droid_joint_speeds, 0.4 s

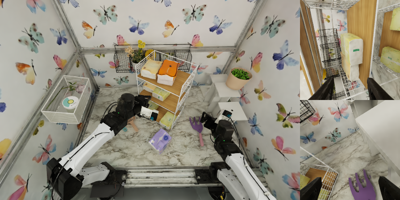R joints 3 39 22 -1 10 29, 296 -318 196, 94 -11 -32, -24 -88 -41, 89. L joints -35 69 63 -15 6 92, 325 71 323, 72 -61 -35, -27 22 -94, 50. Camera -118 60 878, 63 0 -77, -1 -100 -1

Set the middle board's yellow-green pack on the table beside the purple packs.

[0.00, 0.00, 0.00, 0.00, 0.00, 0.00, 0.00, -0.01, 0.08, -0.35, 0.35, -0.01, -0.01, 0.06]
